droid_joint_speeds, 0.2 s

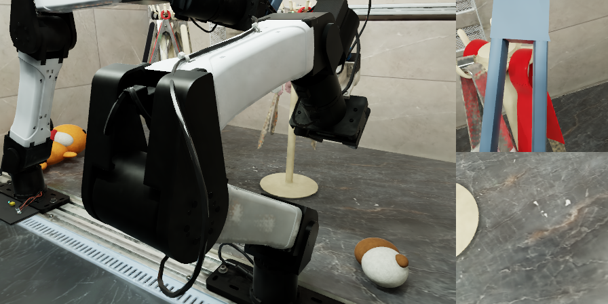R joints -4 31 42 -54 0 0, 199 -319 191, 73 -5 -68, -8 -100 0, 56. L joints -81 113 118 -24 -66 -8, 230 -169 387, 96 -25 -14, -27 -95 -16, 5. Camera -374 -458 372, 80 49 -34, 53 -85 0

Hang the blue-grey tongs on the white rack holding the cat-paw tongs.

[0.03, 0.00, 0.00, 0.01, 0.01, 0.01, 0.41, 0.16, 0.13, 0.03, 0.11, 0.12, 0.06, 1.00]
